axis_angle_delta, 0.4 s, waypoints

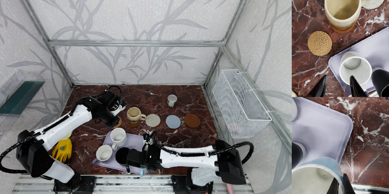R 110 -86 110, 41 1 -91, 16 -99 7, 9. L 281 115 175, 25 -16 -95, -65 -76 -5, 39. Camera -124 -62 877, 64 0 -77, 0 -100 0

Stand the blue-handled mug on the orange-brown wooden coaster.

right position: 0.1 1.0 1.2; rotation: 1.00 0.01 0.00 3.0; gripper: 0.0
left rotation: 1.00 0.05 -0.05 0.1; gripper: 4.0
